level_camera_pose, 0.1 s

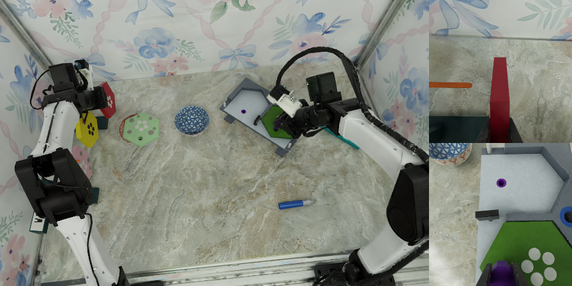R 179 717 447, -49 78 37, 62 2 78, 19. L -396 733 561, 0 75 66, 99 -8 9, 15. Camera 853, -2 88 47, 100 2 0
R545679362451578537562502578019 L401683390500575566599492509015

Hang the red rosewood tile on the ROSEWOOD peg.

R545679362450578538562502578000 L400677394499569573599493508000
